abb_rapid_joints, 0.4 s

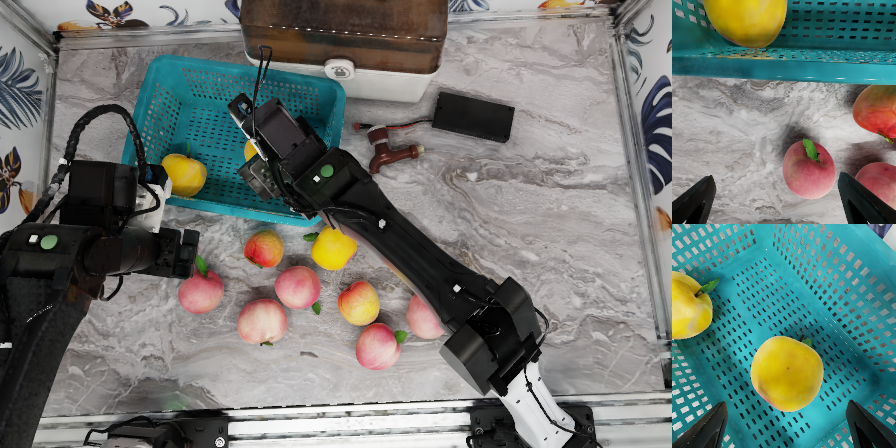R joints 42 139 126 -39 0 0, 466 108 107, 46 40 -79, 66 -75 0, 85. L joints -7 91 74 -64 -2 4, 312 272 138, 15 2 -99, -18 -98 -4, 92. Camera 218 -2 787, 18 1 -98, -4 -100 -2
T_ROB_R: MoveAbsJ [42.0,139.3,126.1,-38.7,0.5,-0.1], vmax, fine, tool0;
T_ROB_R: g_MoveTo 84.8;
T_ROB_L: MoveAbsJ [-7.2,91.2,74.1,-63.8,-2.3,3.8], vmax, fine, tool0;
T_ROB_L: g_MoveTo 92.4;

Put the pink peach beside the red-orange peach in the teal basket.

T_ROB_R: MoveAbsJ [42.0,136.6,124.8,-40.3,0.5,-0.1], vmax, fine, tool0;
T_ROB_R: g_MoveTo 83.7;
T_ROB_L: MoveAbsJ [-9.7,75.0,58.5,-59.4,-0.9,1.4], vmax, fine, tool0;
T_ROB_L: g_MoveTo 93.4;
